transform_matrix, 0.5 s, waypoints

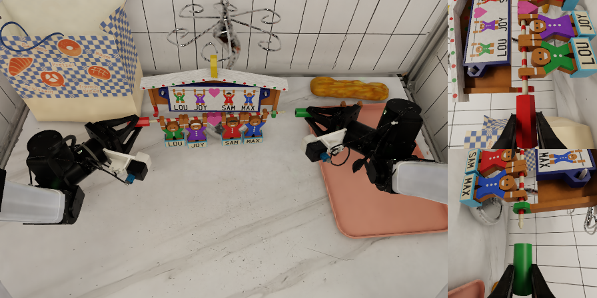R 471 -199 152, 68 71 -19, 26 1 97, 20. L 447 191 150, 75 -66 -4, -5 1 -100, 20. Camera 4 5 714, 56 -1 -83, -1 -100 1
right matrix: -0.687 0.258 0.680 0.471 0.705 0.006 0.710 -0.199 0.180 0.966 -0.186 0.152; gripper: 0.020
left matrix: -0.656 -0.051 0.753 0.447 -0.754 0.009 -0.657 0.191 0.027 -0.999 -0.045 0.150; gripper: 0.020

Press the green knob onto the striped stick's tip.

right matrix: -0.686 0.259 0.680 0.471 0.705 0.006 0.709 -0.200 0.180 0.966 -0.187 0.152; gripper: 0.000
left matrix: -0.696 -0.048 0.717 0.465 -0.718 0.036 -0.695 0.189 0.008 -0.998 -0.059 0.160; gripper: 0.000
